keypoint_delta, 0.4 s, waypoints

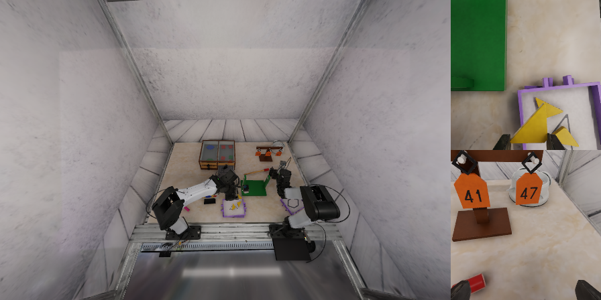R 394 807 503, 25 37 89, 97 -8 -24, 88. L 70 796 301, 52 85 0, -1 0 -100, 29. Camera 902, 0 76 65, 100 0 0

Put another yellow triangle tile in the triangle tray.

L522533470483491457515492428
